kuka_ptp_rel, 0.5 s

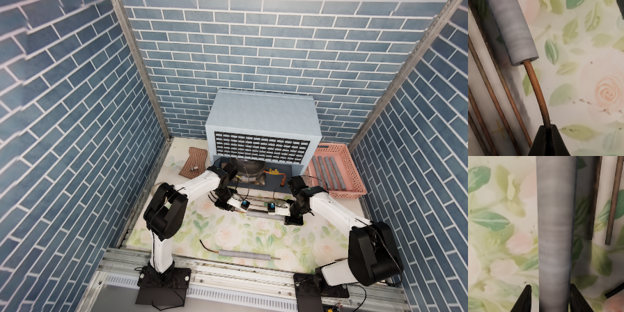R joints 18 87 54 -52 -11 -67, 240 -196 71, 0 20 -98, 100 -9 -2, 35. L joints -33 112 82 -58 22 84, 276 52 76, -18 -32 -93, -89 46 1, 5. Camera -92 29 906, 64 3 -77, 4 -100 0

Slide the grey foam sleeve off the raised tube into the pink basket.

R: PTP_REL {A1 -0.60, A2 -0.23, A3 -0.15, A4 -0.14, A5 -0.04, A6 -0.42}
R: GRIP(13.8)
L: PTP_REL {A1 0.00, A2 0.00, A3 0.00, A4 0.00, A5 -0.15, A6 0.04}
L: GRIP(0.0)
